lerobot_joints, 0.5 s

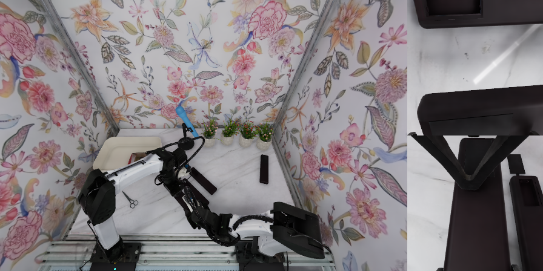R joints 72 78 23 20 23 16, 166 -1 82, 60 59 -54, 70 -71 0, 47. L joints -40 105 83 -70 4 7, 244 87 104, -8 -1 -100, -72 -69 7, 82. Camera -112 -68 870, 68 0 -73, 0 -100 0
{"right_j1.pos": 71.8, "right_j2.pos": 78.5, "right_j3.pos": 22.7, "right_j4.pos": 20.1, "right_j5.pos": 23.0, "right_j6.pos": 15.7, "right_grip.pos": 50, "left_j1.pos": -40.1, "left_j2.pos": 105.3, "left_j3.pos": 82.9, "left_j4.pos": -70.3, "left_j5.pos": 3.6, "left_j6.pos": 6.6, "left_grip.pos": 87}

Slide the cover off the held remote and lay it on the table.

{"right_j1.pos": 71.7, "right_j2.pos": 78.2, "right_j3.pos": 22.5, "right_j4.pos": 19.8, "right_j5.pos": 22.8, "right_j6.pos": 15.4, "right_grip.pos": 1, "left_j1.pos": -39.3, "left_j2.pos": 106.2, "left_j3.pos": 79.0, "left_j4.pos": -66.2, "left_j5.pos": 3.5, "left_j6.pos": 6.7, "left_grip.pos": 87}
